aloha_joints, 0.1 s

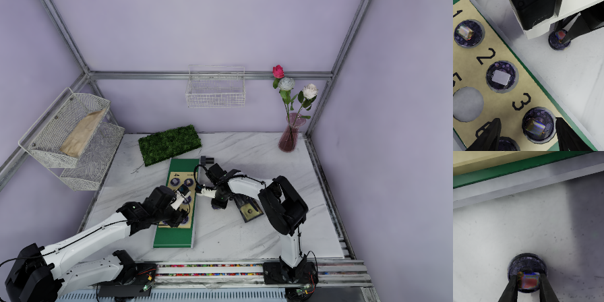R joints 41 110 72 -38 -9 -34, 280 -21 28, 7 27 -96, 97 -25 0, 22. L joints -40 62 37 -31 -1 0, 213 123 102, 43 -35 -83, -65 -76 -1, 57. Camera -126 -59 897, 63 -1 -77, -1 -100 0
[-0.705, 1.083, 0.638, -0.533, -0.014, 0.003, 0.61, 0.718, 1.923, 1.249, -0.657, -0.149, -0.585, 0.23]

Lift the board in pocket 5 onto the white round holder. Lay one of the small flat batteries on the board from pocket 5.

[-0.705, 1.083, 0.638, -0.533, -0.014, 0.003, 0.61, 0.718, 1.924, 1.249, -0.657, -0.149, -0.585, 0.39]
